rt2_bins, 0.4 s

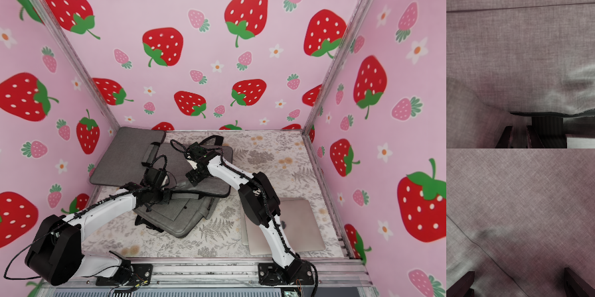R 394 40 78, 30 28 -91, 67 -74 0, 89. L 293 195 63, 39 -5 -92, -9 -100 1, 12. Camera -92 -88 879, 63 1 -78, 0 -100 -2

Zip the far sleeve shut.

0 128 128 128 129 128 128 6 128 134 128 128 130 125 231
